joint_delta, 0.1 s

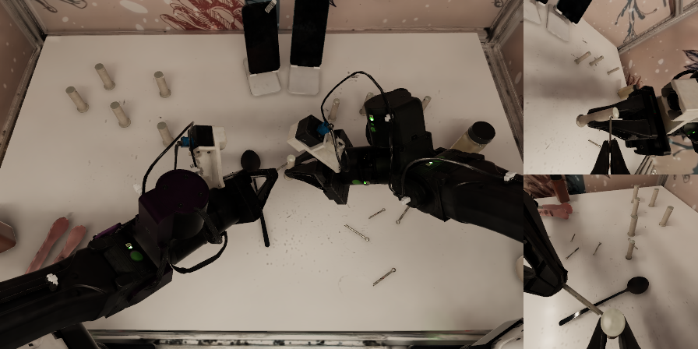R joints 29 91 48 3 -39 -29, 296 -19 141, 21 84 -51, 97 -24 0, 13. L joints -47 71 27 27 0 -58, 263 23 183, 65 -70 -31, -21 -55 81, 2. Camera 9 30 700, 44 1 -90, 1 -100 -1

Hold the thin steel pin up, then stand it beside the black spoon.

R500500500500500500487 L502501504499504499498
